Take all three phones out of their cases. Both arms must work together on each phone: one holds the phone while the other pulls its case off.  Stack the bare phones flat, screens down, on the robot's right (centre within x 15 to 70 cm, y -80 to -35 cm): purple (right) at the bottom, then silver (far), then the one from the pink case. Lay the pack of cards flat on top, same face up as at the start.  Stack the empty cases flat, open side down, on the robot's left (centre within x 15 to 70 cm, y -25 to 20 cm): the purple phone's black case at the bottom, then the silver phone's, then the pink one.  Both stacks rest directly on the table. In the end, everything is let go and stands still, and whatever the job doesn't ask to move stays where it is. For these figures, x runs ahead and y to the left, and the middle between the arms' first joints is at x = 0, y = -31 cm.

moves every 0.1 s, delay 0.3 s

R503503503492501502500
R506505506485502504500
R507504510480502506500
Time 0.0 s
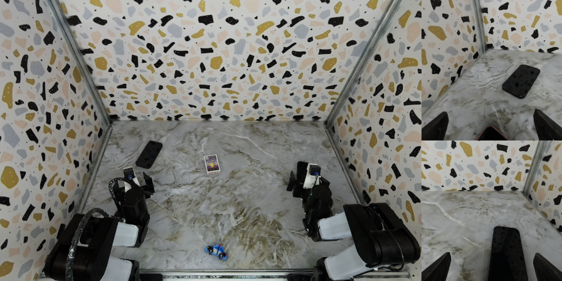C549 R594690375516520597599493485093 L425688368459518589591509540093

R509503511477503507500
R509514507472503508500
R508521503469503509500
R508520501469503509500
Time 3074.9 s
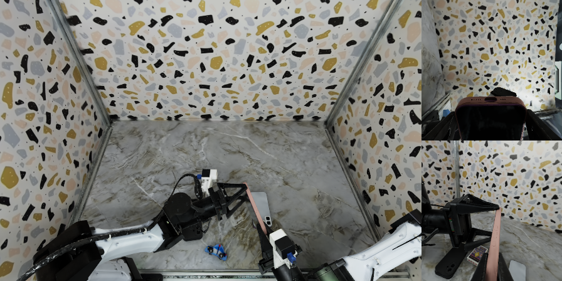C549 R532644306461497592591487539011 L526650332593488535490401493074

R480502478495491505490 L514496502499503501490
R479502478495491505490 L513496501499503501490
R479502478495491505490 L512496501499503501490
R479502478495491505490 L512496501
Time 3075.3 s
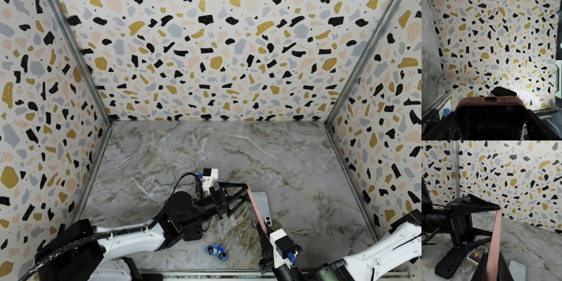C549 R532644306461497592591488539011 L527650332593488534490401493074

R479502477495491505490 L511496501
R479502477495491505490 L511496501
R479502477495491505490 L511496501
R479502477495491505490 L511497501
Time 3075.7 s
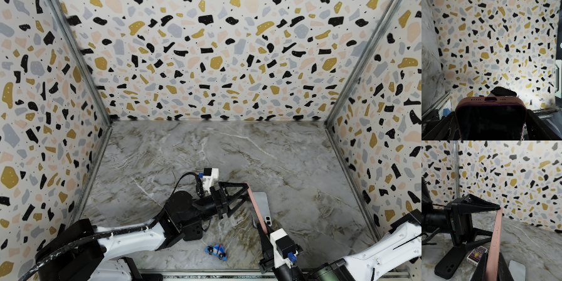C549 R532644306461497592591488539011 L527650332594488533490401493074

R479503477495491505490 L511497501
R479503477495491505490 L511497501
R479503477495491505490 L511497501
R478503477495491505490 L511497501
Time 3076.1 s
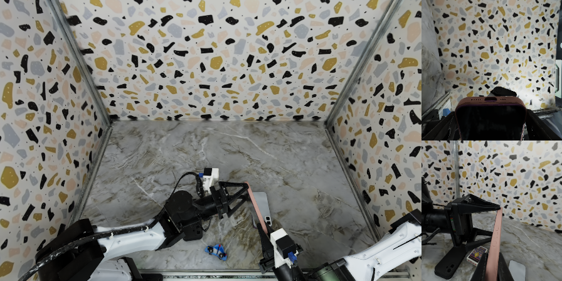C549 R532644306461497592591488539011 L527650332594488533490401493074

R478502477495491505490 L510497501
R478502477495491505490 L510497501
R478502477495491505490 L510496500501502495490
R479503477495491505490 L510497501503502489490
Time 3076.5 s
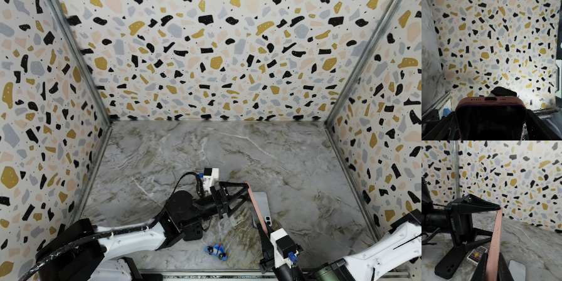C549 R532644306461497592591488539011 L527650332594488533490401493074

R478503477495491505490 L510497500502502490490
R477502477494491508490 L507496498501502492490
R476501476492491511490 L504496497500501496490
R476500476492491512490 L504496497499501497490
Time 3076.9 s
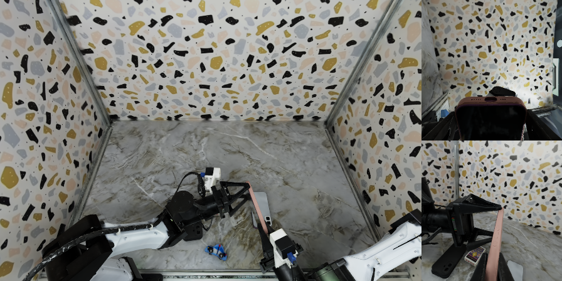C549 R532645306461497592591483538012 L529650333594484532486401491074

R477500476492491512490 L504496497499501497490
R477500476492491512490 L504496497499501497490
R477500476492491512490 L504496497499501497490
R477500476492491512490 L504496497499501497490
